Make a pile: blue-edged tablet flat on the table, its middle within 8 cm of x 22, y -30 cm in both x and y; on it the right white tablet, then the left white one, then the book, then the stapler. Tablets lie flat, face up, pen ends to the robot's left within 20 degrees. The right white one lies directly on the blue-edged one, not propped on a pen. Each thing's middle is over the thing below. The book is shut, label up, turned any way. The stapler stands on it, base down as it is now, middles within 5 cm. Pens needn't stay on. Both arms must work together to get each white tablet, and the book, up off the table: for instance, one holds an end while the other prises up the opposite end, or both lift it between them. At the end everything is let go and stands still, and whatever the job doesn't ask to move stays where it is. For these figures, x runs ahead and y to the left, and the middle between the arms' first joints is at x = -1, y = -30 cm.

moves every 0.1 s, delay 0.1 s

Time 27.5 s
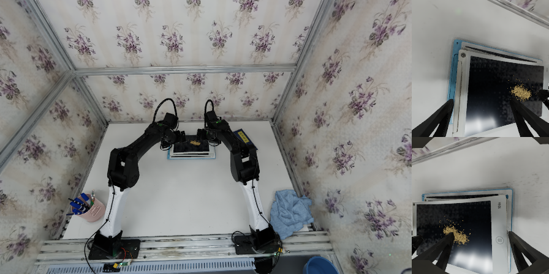C551 R500711415475589538597526504091 L459710409517590540595474516091

R478494496501495507500 L520497509506504493500
R477501496501496507500 L520506509506505493500
R477505496501496507500 L519511510506505493500
R477509495500497507500 L519515509505506494500
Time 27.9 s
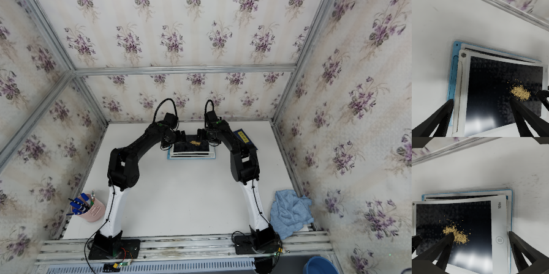C551 R501712415475589539596526503091 L459711410517590541595474516091

R476505495501497507500 L519512509505506494500
R475503497501498507500 L518508509505507493500
R492501498498495504500 L503504505502506496500
R509500498496492501500 L488501500499505498500
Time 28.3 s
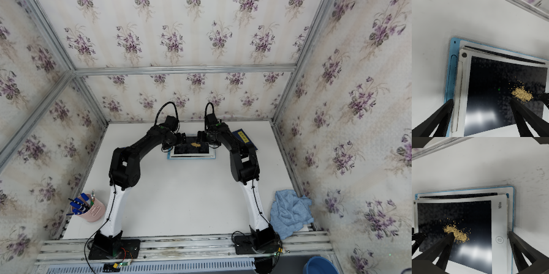C551 R501715415475589539596526503091 L459716411517590540596475515091

R515496498495492501500 L483497498498504498500
R520491498496494500500 L477494498499503498500
R521491492496499499500 L473492495498503499500
R521494486496502498500 L470489493498504499500
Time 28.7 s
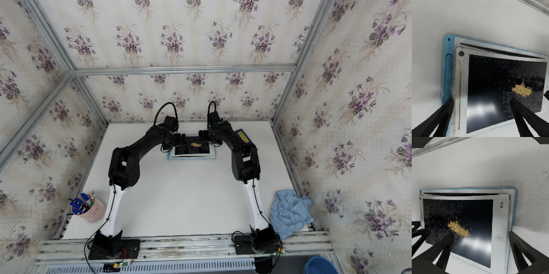C551 R502714415469589535595530509091 L460717410522590538595472511091

R522495480494505498500 L466488490497505500500
R524492476493506498500 L464487488496505500500
R524490475493507498500 L464485486496506501500
R525489475493508498500 L465485485496506501500
